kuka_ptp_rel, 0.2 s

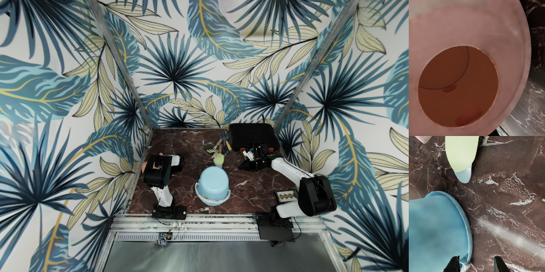R joints 14 85 51 -36 -38 9, 269 -132 108, 10 66 -75, 22 -75 -63, 31. L joints -5 100 42 -50 -59 3, 209 433 64, -9 87 -49, -36 -49 -80, 20. Camera -133 90 914, 64 4 -77, 6 -100 0

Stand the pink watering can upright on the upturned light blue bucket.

R: GRIP(31.8)
L: PTP_REL {A1 -0.01, A2 -3.60, A3 2.04, A4 -5.80, A5 0.06, A6 0.16}
L: GRIP(0.0)
